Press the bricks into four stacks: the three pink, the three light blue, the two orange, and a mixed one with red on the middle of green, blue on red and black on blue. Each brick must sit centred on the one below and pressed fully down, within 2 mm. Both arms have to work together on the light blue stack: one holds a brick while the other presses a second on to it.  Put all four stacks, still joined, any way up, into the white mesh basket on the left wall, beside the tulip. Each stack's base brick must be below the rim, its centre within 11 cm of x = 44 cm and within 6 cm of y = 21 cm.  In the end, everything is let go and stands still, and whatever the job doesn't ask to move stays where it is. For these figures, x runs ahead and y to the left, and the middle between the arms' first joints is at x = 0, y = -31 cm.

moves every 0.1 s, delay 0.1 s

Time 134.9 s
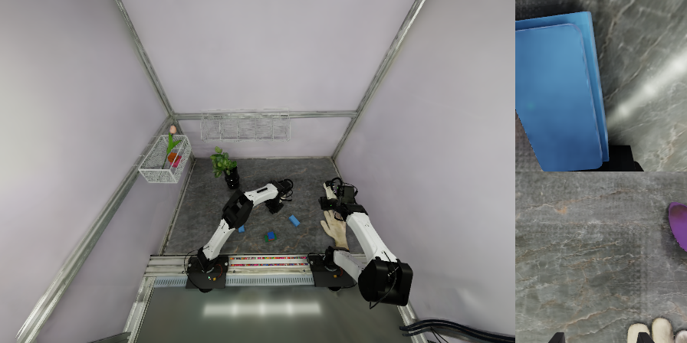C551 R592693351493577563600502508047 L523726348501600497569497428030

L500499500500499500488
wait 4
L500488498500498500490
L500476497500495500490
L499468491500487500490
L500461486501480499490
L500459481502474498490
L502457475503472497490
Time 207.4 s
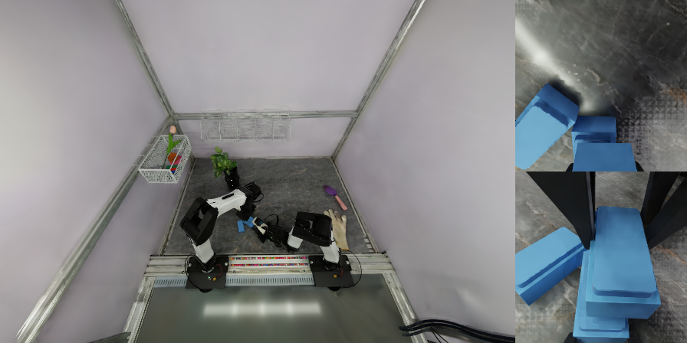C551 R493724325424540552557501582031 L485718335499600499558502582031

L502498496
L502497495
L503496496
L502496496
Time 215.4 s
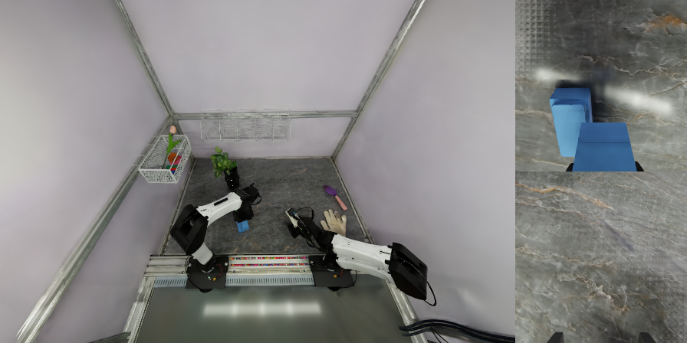C551 R544711329458561567583497556048 L481711328500600499596500526031

R520473518498509505500 L491496498
R527469522499511505500 L490500499
R517468520501508506500 L493498500
R516468519501507505500 L496497503503500497490
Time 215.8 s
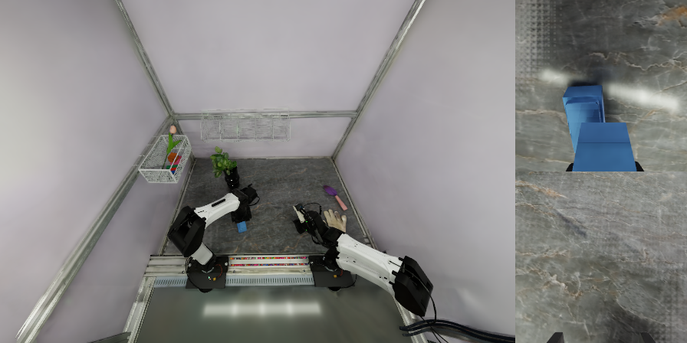C551 R556708334470567568591498542048 L478712326499600497597502523031

R519469520500507505500 L498496504504500497490
R526466525501509505500 L497497505504499497490
R517467522503507506500 L498496504503499497490
R516468521503505505500 L499495505504499497490
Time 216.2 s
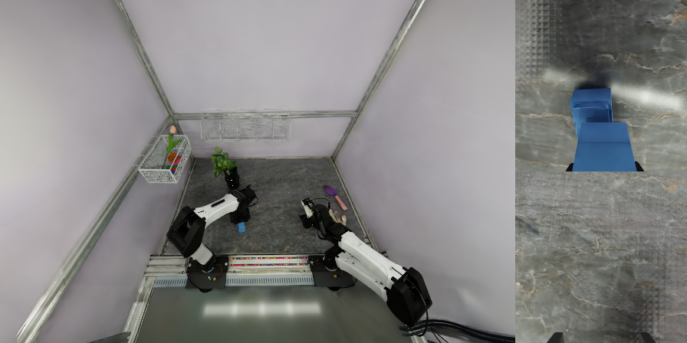C551 R566707337478572566594498533048 L477714326499600497597502522031

R519468522502506504500 L500494505504500497490
R528466528502509504500 L500495505504500497490
R519467525505507504500 L500494505504499497490
R518470524504506504500 L499494505503499497490
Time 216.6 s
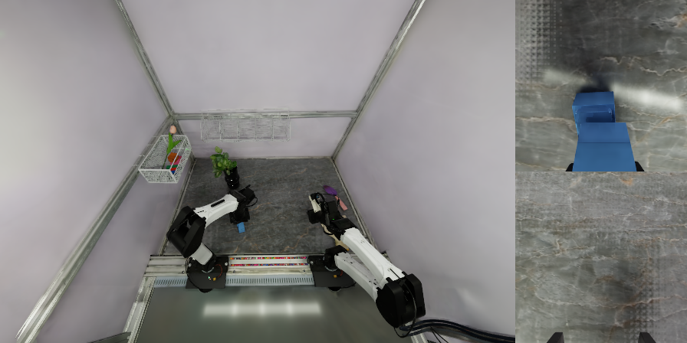C551 R576703341486576563598499522048 L476715326499600497598502522031

R519471523504505503500 L500494504503499497490
R522467527505507503500 L500494504503499497490
R519468527506506503500 L500494503503499497490
R511471523507503503500 L501493503503499497490
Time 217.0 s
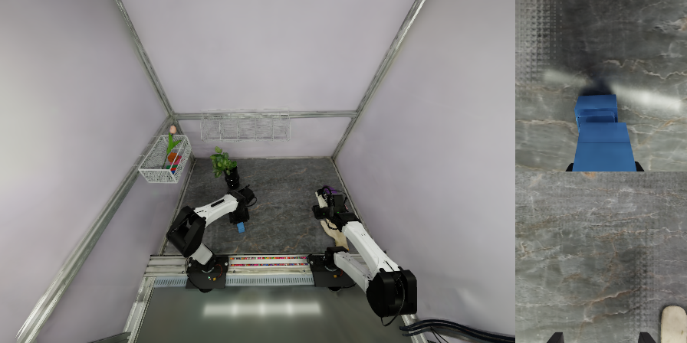C551 R584702344492580559599500514048 L476715326499600497597502522031

R509473522508502503500 L501493504504499497490
R508473522509501502500 L501492504504500497490
R508473523509501502500 L501492504503499497490
R506472523510501502500 L501493503503499498490
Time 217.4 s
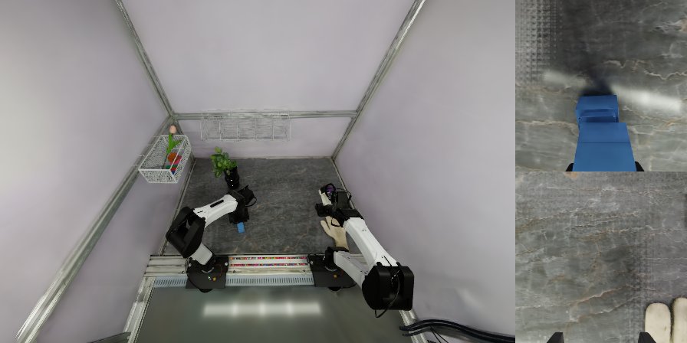C551 R588701345494582557599501511048 L475715326500600498597500523031

R506473522510501502500 L501496502
R506473522510501502500 L501499501
R506473523510501502500
R505473523510501502500
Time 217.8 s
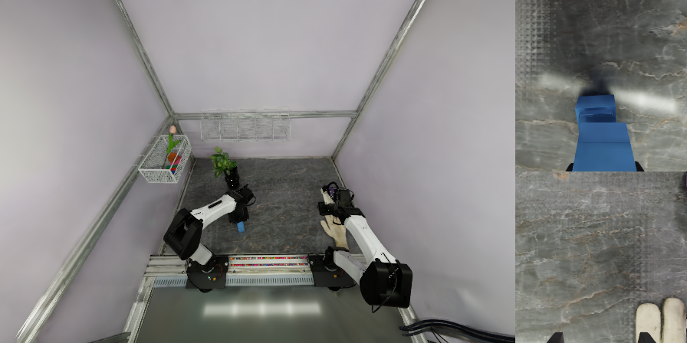C551 R591700346494582556600501509048 L475713327501600500597499523031

R502473521510501502500
R501474520511500502500
R500475519511500502500
R500475519511500502500
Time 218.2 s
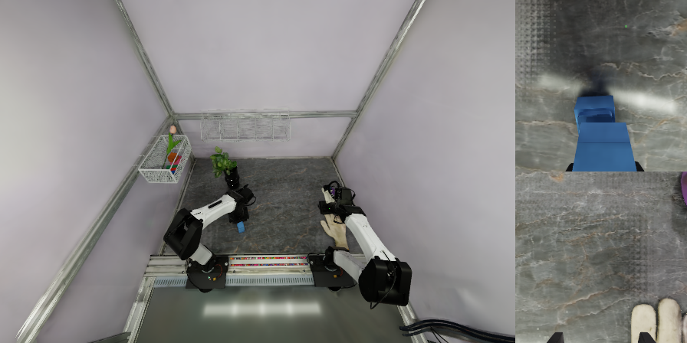C551 R592700347494583556600501509048 L476713327502600500597499523031

R499475519511500502500
R499475519511500502500
R500478518510501501500
R500483514508501501500
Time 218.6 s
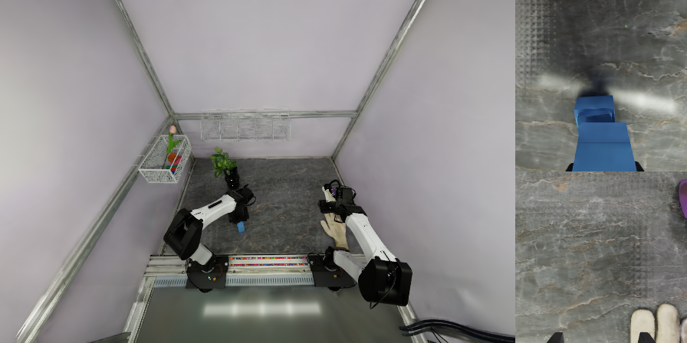C551 R592697349493581559600501509048 L476713327502600500597499523031

R500490509505501501500
R500494505503501501500
R500497502
hold
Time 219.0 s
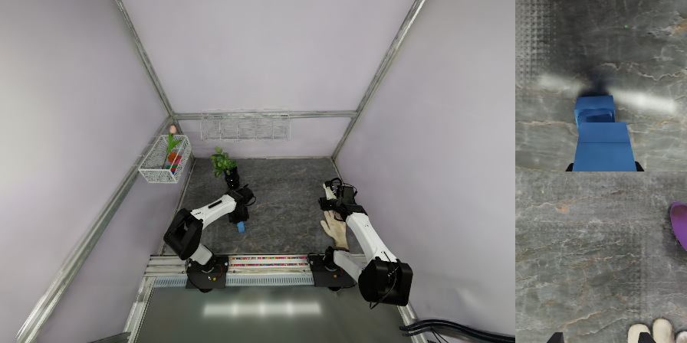C551 R592694351493577563600501509048 L476713327502600500597499523031

hold
hold
L498501500500497500490
L496503501500494500490
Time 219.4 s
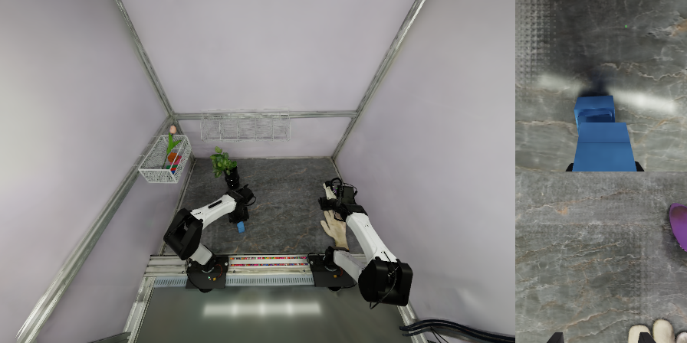C551 R592694352493577564600502509048 L476713327502600500597498523031

L495505501500494500490
L494506501500494500490
L496505501500496500490
L498505501
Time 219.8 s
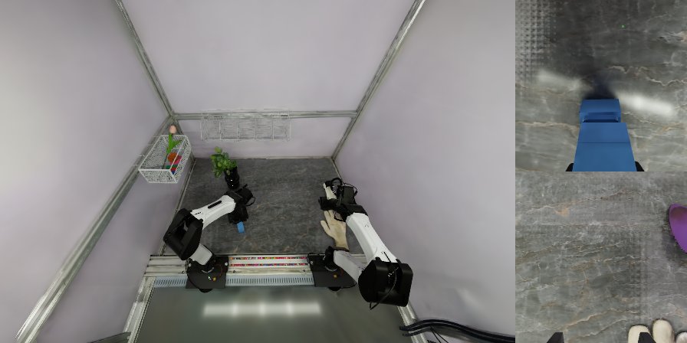C551 R592693352493577564600502509048 L474715327501600500596499528031

L499503502
L498502501
L498502501
L498502500
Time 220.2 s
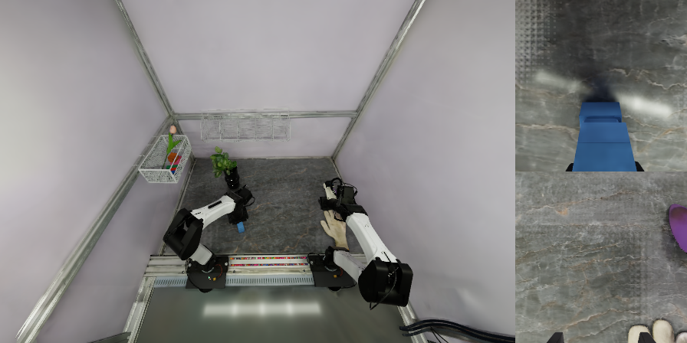C551 R592693352493577564600502509048 L474715327502600500596498529031

L498502500
L498502500
L498501500
hold
L499499499
L500496499
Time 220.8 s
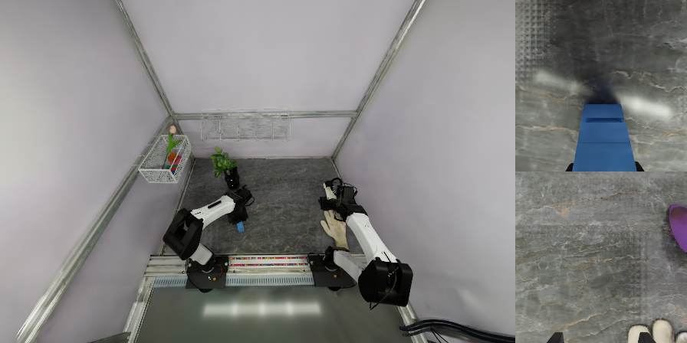C551 R592693352493577564600502509048 L474716327502600500595498530031

L502494497
L504492496
L504492496
L505491497
L503493500
L502494502
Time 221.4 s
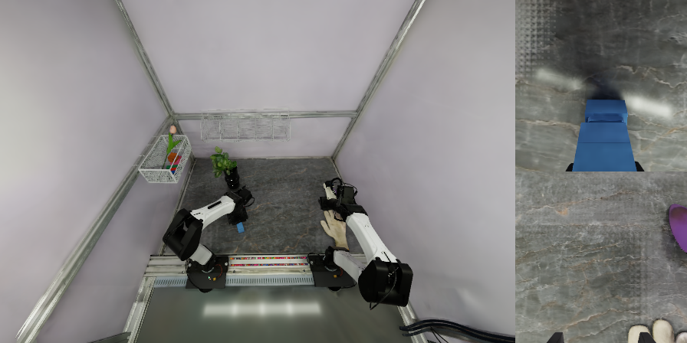C551 R592693352493577564600502509048 L474715326501600499595499531031

L501496503
L501497504
L501497504
L500498504
L501499504
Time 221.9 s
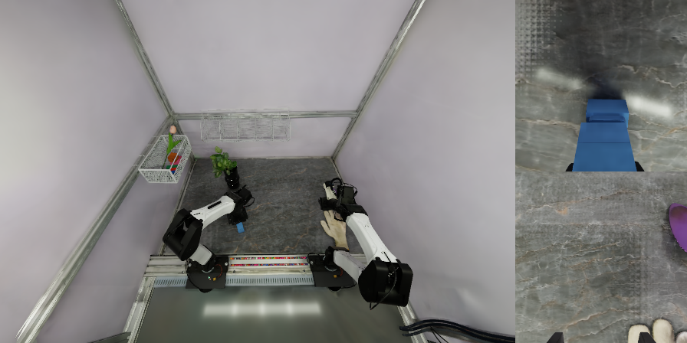C551 R592693351493577564600502509048 L474715326501600499595499531031

L501499504
L501500503
L501501503
L501502502
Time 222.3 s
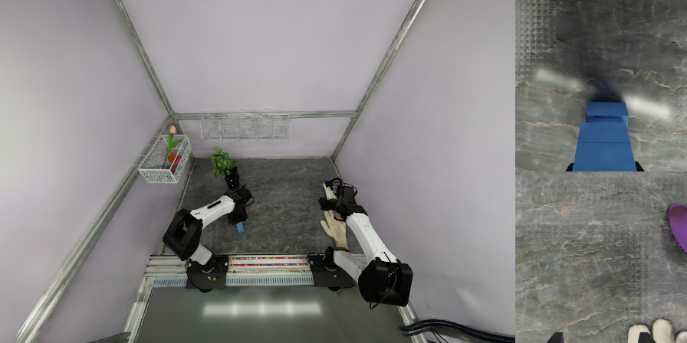C551 R592693351493577564600502509048 L473715327501600500595499532031

L501502501
L501502500
L500502500
hold
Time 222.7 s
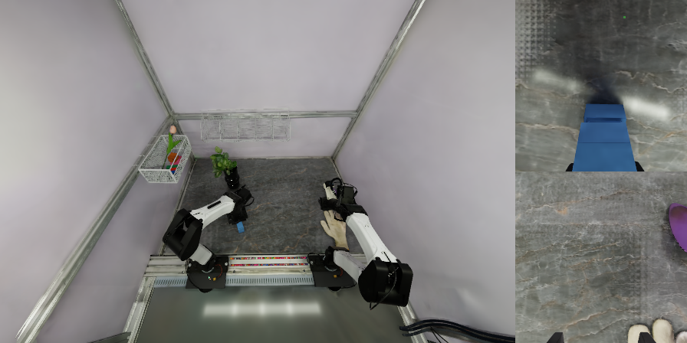C551 R592693351493577564600502509048 L474715327502600501595498532031

hold
L501499499
L501497499499503500490
L504495497
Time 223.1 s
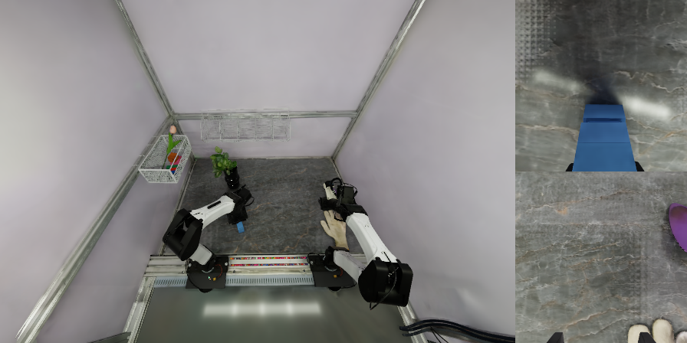C551 R592693351493577564600502509048 L474715327502600501595498531031

L506493496
L506492496
L506492497
L504493500
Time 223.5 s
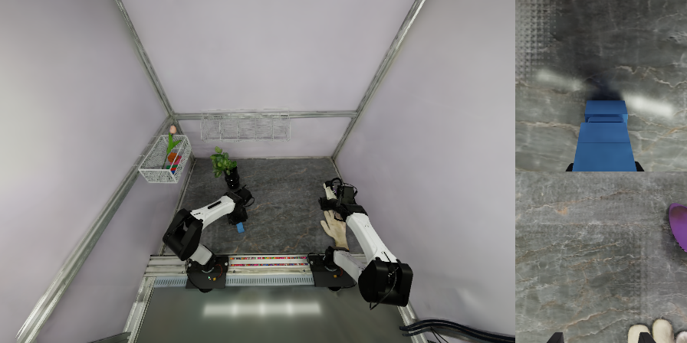C551 R592693351493577564600502509048 L474715326501600499596499529031

L503494503
L502495504
L501496504
L501497504
L501498505
L502499504
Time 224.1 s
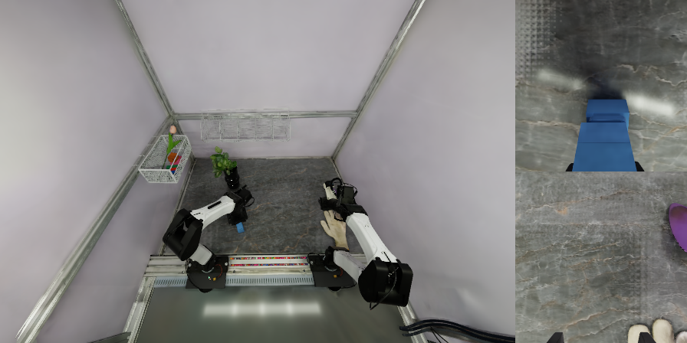C551 R592693351493577564600502509048 L473715326501600499596499529031

L502499504
L502500503
L502500503
L502501502
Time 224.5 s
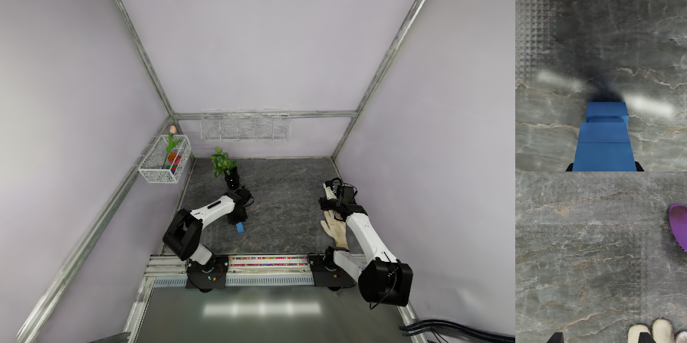C551 R592693351493577564600502509048 L473715327501600500596499529031

L502502502
L501502501
L501502501
L500502500
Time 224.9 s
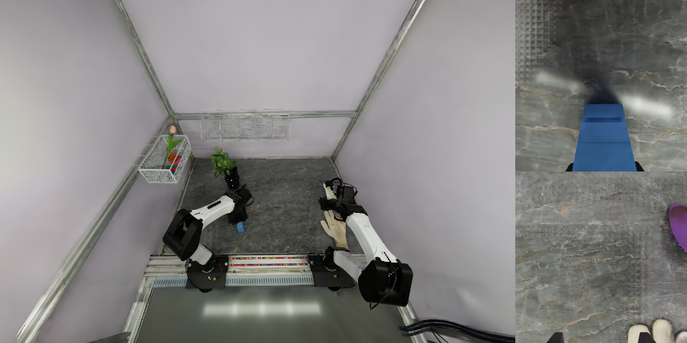C551 R592693351493577564600502509048 L474715327502600501596498529031

L500502500
L500502499
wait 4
L501499499
L501497499
L502491499500499500490
L503486498
L509481495
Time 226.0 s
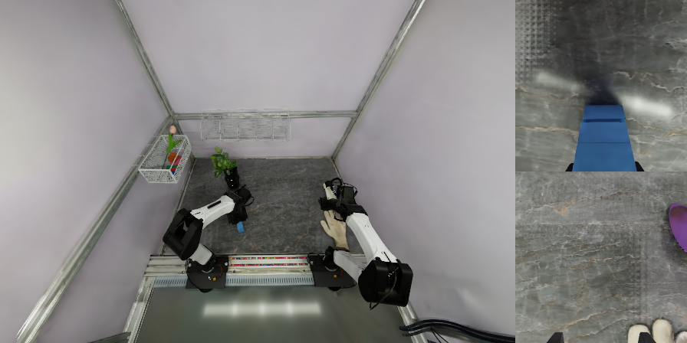C551 R592693351493577564600502509048 L474715327502600500596498529031

L514477493
L512481496
L505487499501497499490
L499493502501496499490
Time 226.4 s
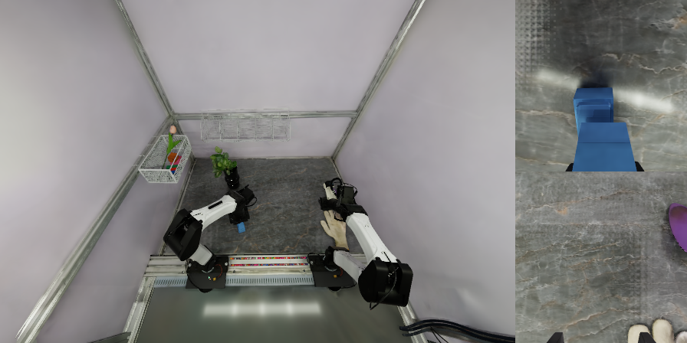C551 R592693351493577564600502509048 L476713325501600499596499527031

L498496504502497499490
L498497504502497499490
L498498504
L497500503
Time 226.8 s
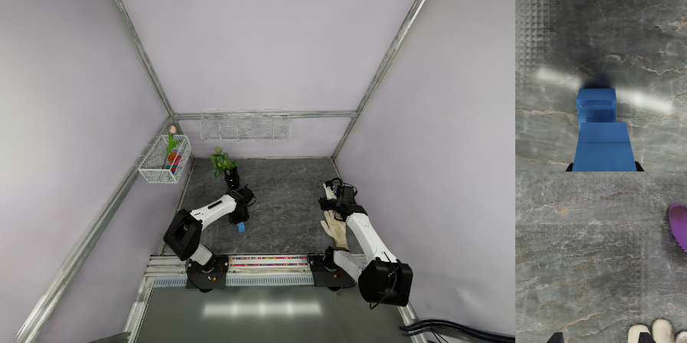C551 R592693351493577564600502509048 L476713326501600499596499529031

L497501503
L498500503
L499499503
L500499502
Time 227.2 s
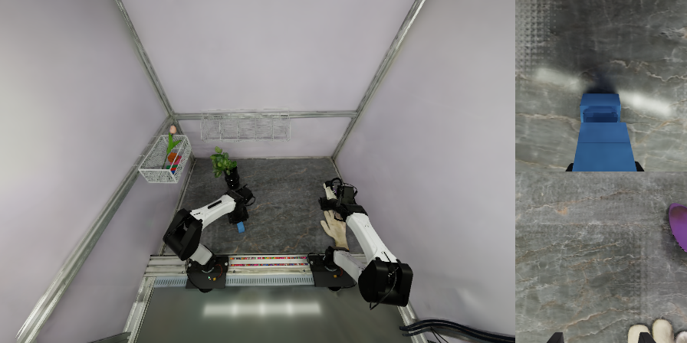C551 R592693351493577564600502509048 L475713326501600499595499530031

L499499501
L500498501
L500497501
L500497501
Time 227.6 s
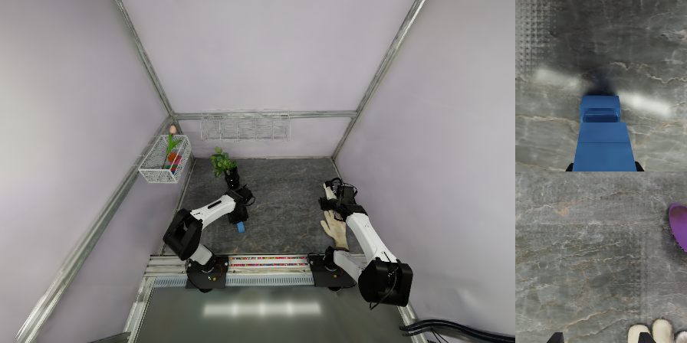C551 R592693351493577564600502509048 L475714326502600499595499530031

L500497501
L500497501
L500497501
L500497501
L500497501
L500498501
L500498501
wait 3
L498502501
L497503502
L497505502
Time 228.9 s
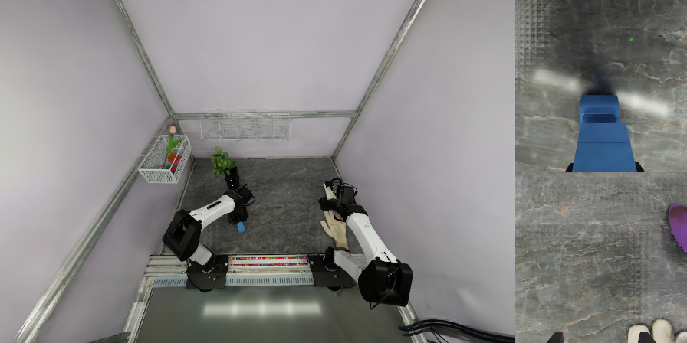C551 R592693351493577564600502509048 L475713327502600500595498530031

L497507502
L497508500
L498508500
L499506500
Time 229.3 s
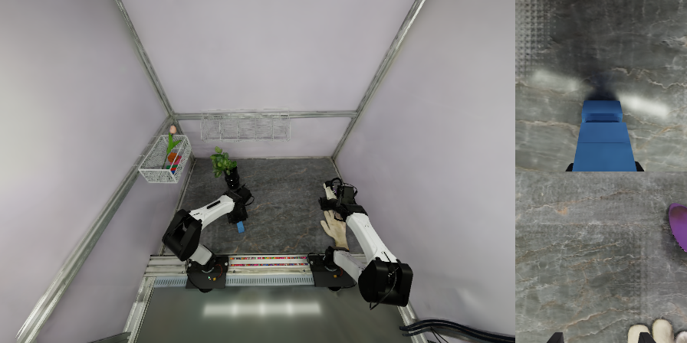C551 R592693351493577564600502509048 L474714327502600500595498531031

L500505501
L500504501
L499504500
L499504500
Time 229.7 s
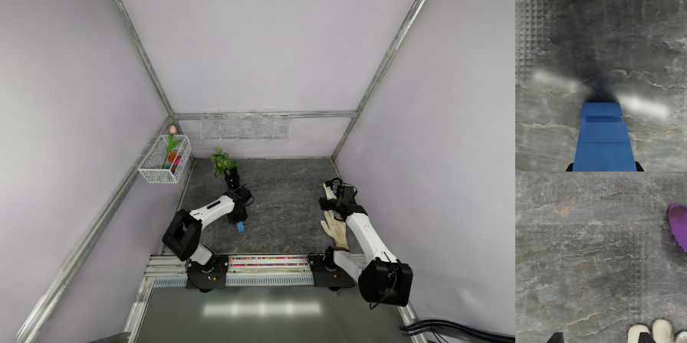C551 R592693351493577564600502509048 L474715327503600501595497530031

L499504499
L499504499
L498504499
L499503499
L499502500
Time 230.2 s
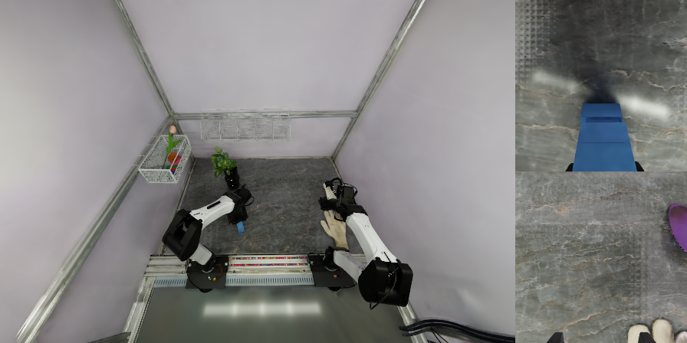C551 R592693351493577564600502509048 L474715327503600501595497530031

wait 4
L500498500
L500496499
L503493497
L505491496
L505491496
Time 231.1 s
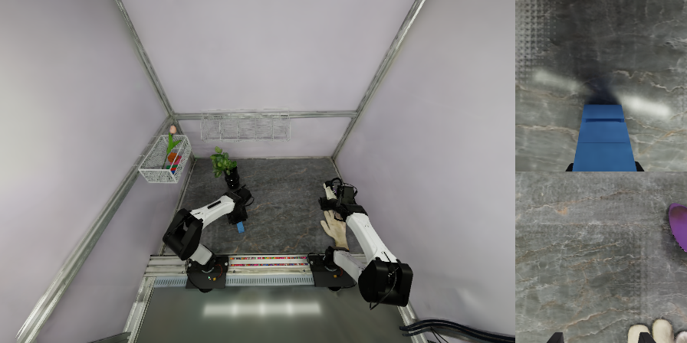C551 R592693351493577564600502509048 L474716327502600500595498530031

L505490497
L503492500
L502493502
L501494503
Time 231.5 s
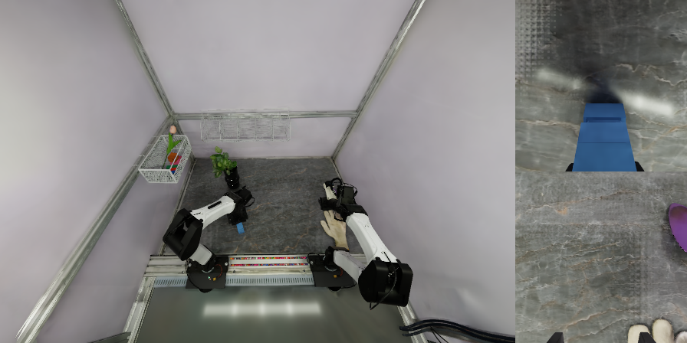C551 R592693351493577564600502509048 L474715326501600499596499529031

L501495504
L501496504
L500497504
L501497504
L501498503
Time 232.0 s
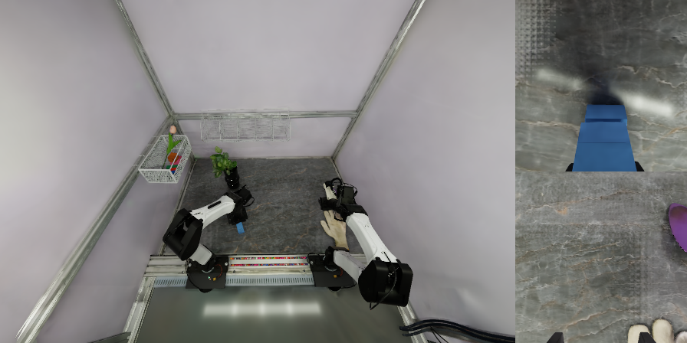C551 R592693351493577564600502509048 L473715326501600499595499530031

L502499503
L502499503
L501500502
L501501501
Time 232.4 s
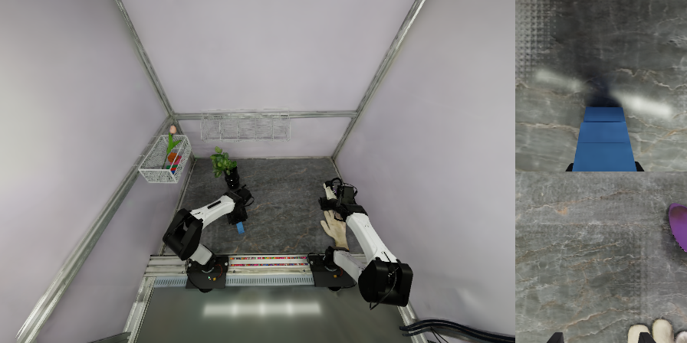C551 R592693351493577564600502509048 L474715327502600500595499530031

hold
hold
hold
hold
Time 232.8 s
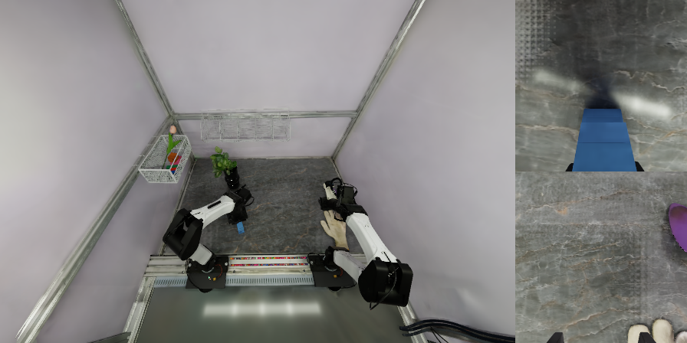C551 R592693351493577564600502509048 L474716327502600500595498530031

L500499500
L500497500
L501491499
L503486498
L508481495
L514477493
L512480496
L506486499
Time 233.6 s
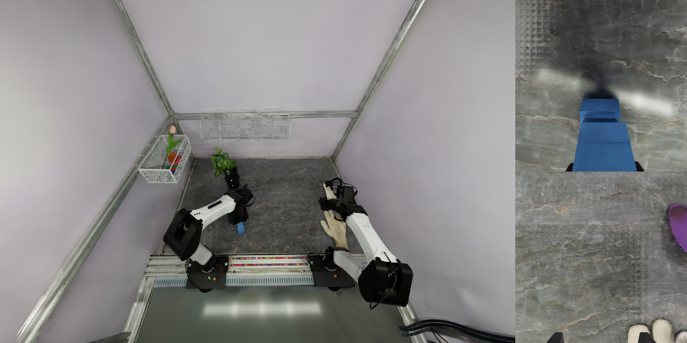C551 R592693351493577564600502509048 L475713326501600499596499528031

L500492502
L499495503
L498495504
L498497504
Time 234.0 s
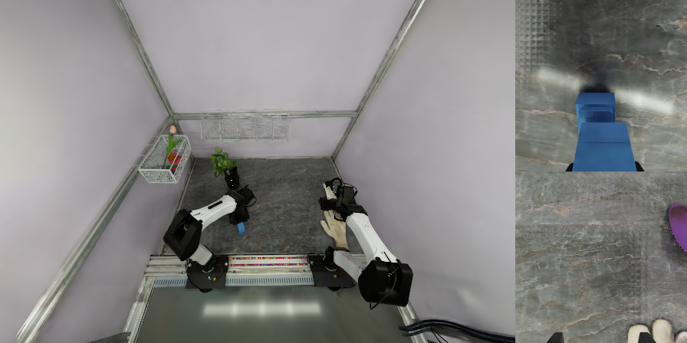C551 R592693351493577564600502509048 L476713326501600499596500529031

L498499504
L499500503
L499500502
L500499502
